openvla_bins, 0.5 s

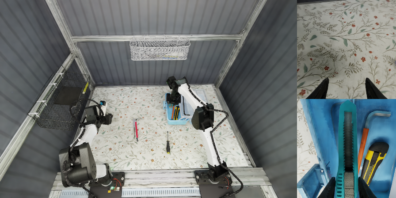R 173 40 993, -7 55 83, 99 15 -1, 33. L -287 117 909, 12 -12 99, 99 8 -11, 56. Camera 884, -2 -63 -77

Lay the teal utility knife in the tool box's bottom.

129 134 134 124 128 128 0 128 128 128 128 128 128 160
